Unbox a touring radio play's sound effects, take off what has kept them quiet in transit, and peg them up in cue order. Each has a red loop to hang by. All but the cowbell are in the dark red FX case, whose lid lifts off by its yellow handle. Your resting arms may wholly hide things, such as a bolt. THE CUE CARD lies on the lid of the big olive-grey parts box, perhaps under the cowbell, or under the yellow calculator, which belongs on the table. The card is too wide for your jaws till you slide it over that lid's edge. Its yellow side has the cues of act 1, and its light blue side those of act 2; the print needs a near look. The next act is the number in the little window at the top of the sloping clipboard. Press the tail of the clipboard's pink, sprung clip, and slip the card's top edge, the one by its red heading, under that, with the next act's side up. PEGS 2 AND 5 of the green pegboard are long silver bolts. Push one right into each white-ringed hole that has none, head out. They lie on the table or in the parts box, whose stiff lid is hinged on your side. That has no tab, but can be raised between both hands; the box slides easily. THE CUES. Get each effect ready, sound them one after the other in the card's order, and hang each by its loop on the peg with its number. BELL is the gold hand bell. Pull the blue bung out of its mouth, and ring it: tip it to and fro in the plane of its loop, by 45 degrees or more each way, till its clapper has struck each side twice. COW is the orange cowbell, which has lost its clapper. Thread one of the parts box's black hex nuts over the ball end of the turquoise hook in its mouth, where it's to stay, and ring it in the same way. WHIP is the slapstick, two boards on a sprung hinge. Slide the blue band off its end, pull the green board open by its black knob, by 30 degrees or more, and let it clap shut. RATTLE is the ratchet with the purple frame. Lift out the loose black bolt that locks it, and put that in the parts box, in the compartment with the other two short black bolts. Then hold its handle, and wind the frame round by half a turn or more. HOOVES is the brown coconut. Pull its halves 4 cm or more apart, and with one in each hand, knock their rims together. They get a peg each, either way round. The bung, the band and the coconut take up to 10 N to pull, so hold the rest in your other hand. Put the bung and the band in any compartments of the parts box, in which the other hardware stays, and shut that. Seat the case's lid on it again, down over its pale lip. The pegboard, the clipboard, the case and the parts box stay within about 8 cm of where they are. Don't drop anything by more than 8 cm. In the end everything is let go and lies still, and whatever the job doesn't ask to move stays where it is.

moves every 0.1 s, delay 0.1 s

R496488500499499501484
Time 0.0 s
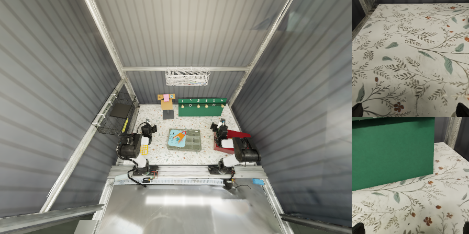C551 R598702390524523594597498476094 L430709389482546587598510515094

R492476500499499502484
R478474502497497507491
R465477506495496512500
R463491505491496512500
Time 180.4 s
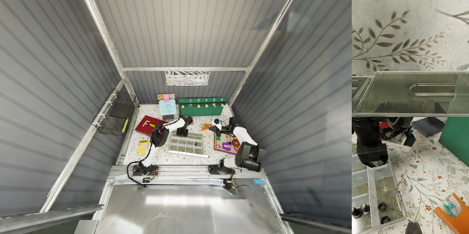C551 R567689364418542540543497590000 L511718361499600491598500482048

L501495503503499498490
L501498503503499498490
L501501503
L501504502
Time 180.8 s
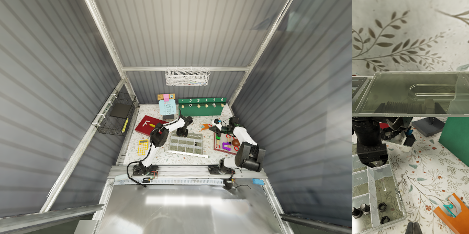C551 R567689364418542540543497590000 L511718361499600491598499482048

L501503503
L501503503
L501503503
L501503502
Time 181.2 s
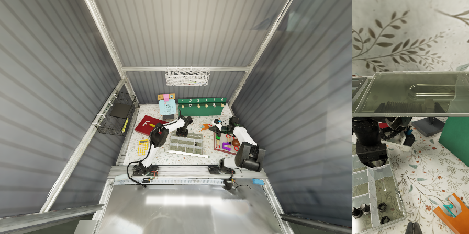C551 R567689364418542540543497590000 L511718361500600492598499482048

L502503502
L501503502
L501503503
L501503503
L501503503
L501503503
L501503503
L502503502
L502503502
L501503503
L501503503501499500514
L501503503501499500511
L501503502501499499510
L502498502
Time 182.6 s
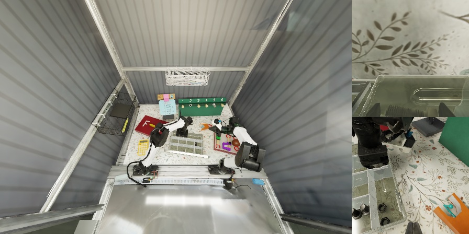C551 R567689364418542540543497590000 L510719361499600492598500482059

L502497502
L502497502
L502497502
L502497502
L502491502
L502485502
L503476503
L503468503
L503458504
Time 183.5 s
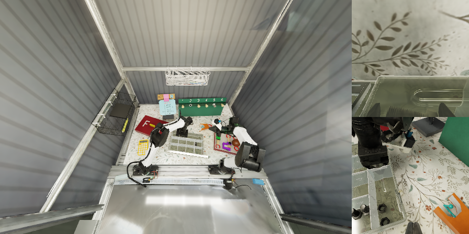C551 R567689364418542540543497590000 L511718361499600492598500482059

L502454502
L497451501501501498500
L493448500500502497500
L482451500498505492500
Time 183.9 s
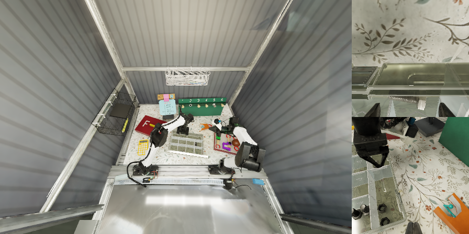C551 R567689364418542540543497590000 L512710363500600493598499482059

L473451502496509486500
L466459504496511480500
L467464503497513477500
L482471500499512480500
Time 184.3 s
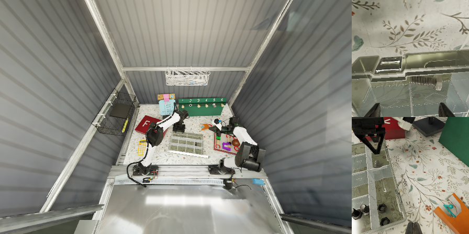C551 R567689364418542540543497590000 L502704364508599486597490478059

L494480501501513481463
L498485501502512482463
L497487499502511483481
L496483503503508484500
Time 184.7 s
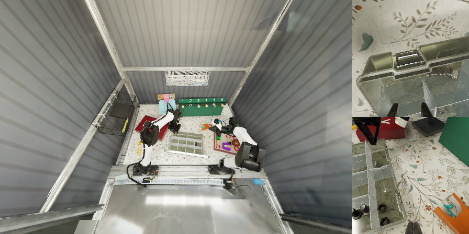C551 R567689364418542540543497590000 L496705364518596479593476471023

L499478506505506486500
L502477505506505487500
L502478503505505488500
L501479503505504489500
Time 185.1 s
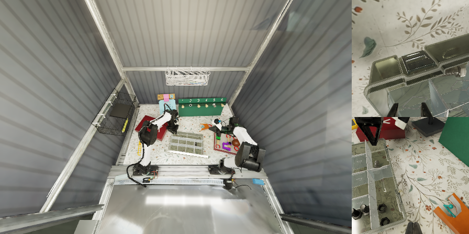C551 R567689364418542540543497590000 L494708364524594477590469468022

L499480504505504489500
L499481504504504489500
L501479503504503490500
L503476503511520487500
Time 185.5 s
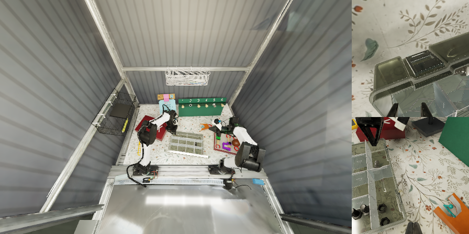C551 R567689364418542540543497590000 L492709365527593476588465466022

L504476502516537485500
L505475501521551483500
L504475502524558482500
L503475503525561482500
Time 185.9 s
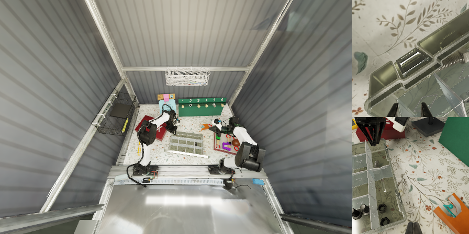C551 R567689364418542540543497590000 L492709364529592475569462438022

L503475503526563481500
L503475503526564481500
L503476503526565481500
L503475503521547485500
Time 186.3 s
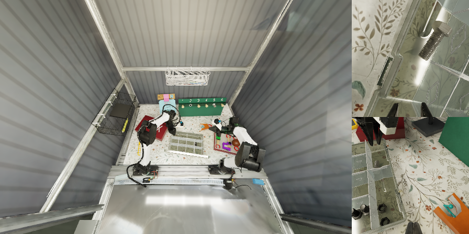C551 R567689364418542540543497590000 L492710364528593474508471405022

L503475503515530488500
L503475503510516491500
L503475503508508493500
L503475503506505494500
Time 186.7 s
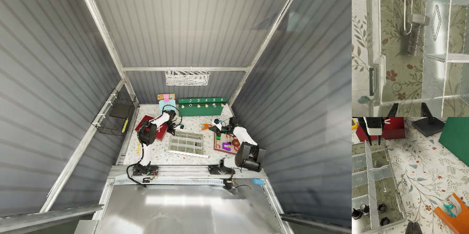C551 R567689364418542540543497590000 L491710364527593475484478404022

L503475503506503494500
L502477503505501495500
L502482502503500496500
L502490501501499497500
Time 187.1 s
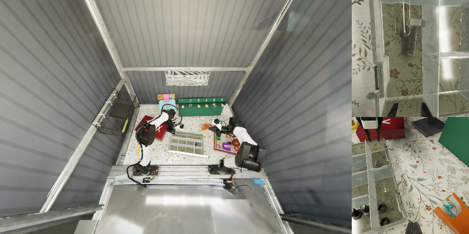C551 R567689364418542540543497590000 L491705365529593479480484403022

L502497500
L502500499
hold
hold
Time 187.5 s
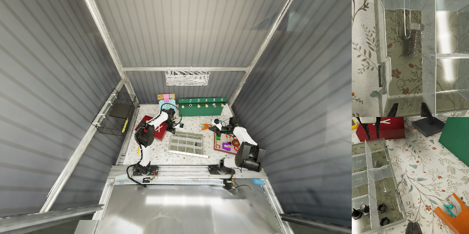C551 R567689364418542540543497590000 L492703365531593479480485403022

hold
L514504496499503501500
L528507492498506502500
L532509491498506502500
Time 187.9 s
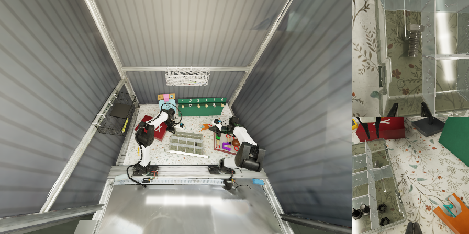C551 R567689364418542540543497590000 L494702365532593480479486403022

L536516487496508504500
L531521486494507505500
L520519492495504505500
L509516495496501504500
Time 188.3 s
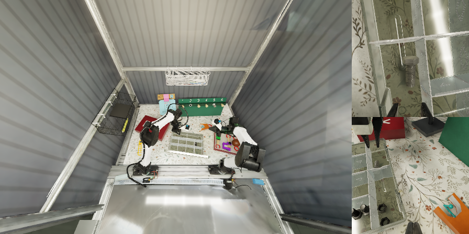C551 R567689364418542540543497590000 L505703362529593476470485406022

L500522497497499504500
L499530498497499503500
L499538498498500503500
L499542498497500503500
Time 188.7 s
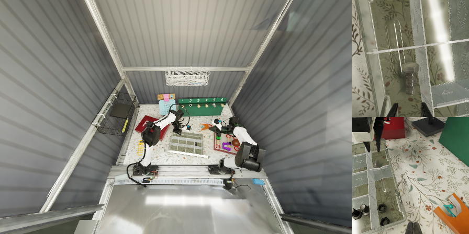C551 R567689364418542540543497590000 L506705361529593475470484406022

L500537500498500503500
L500530497
L500525493
L499524493
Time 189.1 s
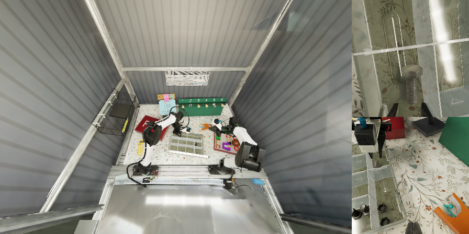C551 R567689364418542540543497590000 L506712361528592474470483406022

L500522495
L500518498
L500520498
L500521497
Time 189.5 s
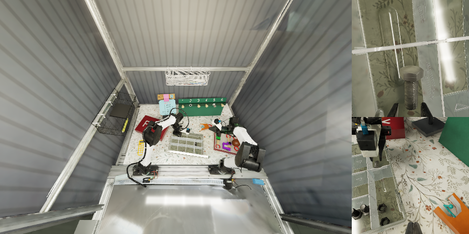C551 R567689364418542540543497590000 L506714361528593475471483406022

L499523496
L499523495498500503500
L498522495498500503500
L499520496498500503500
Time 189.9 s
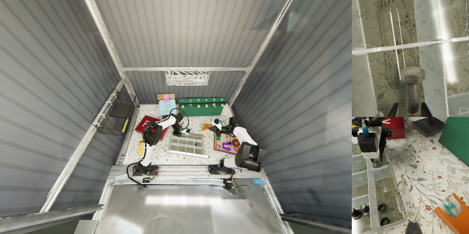C551 R567689364418542540543497590000 L506715361529592475471483406022

L499519497498501503500
L500518497
L500518497
L500518497
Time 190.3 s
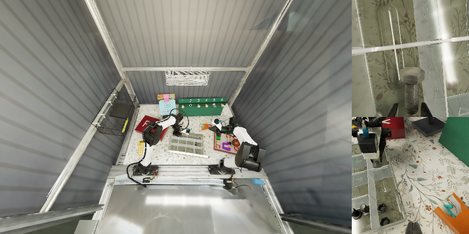C551 R567689364418542540543497590000 L506716360528592475471483406022

L499517498499500502478
L498513499500500502478
L498512499500500502489
L497512499500500502489
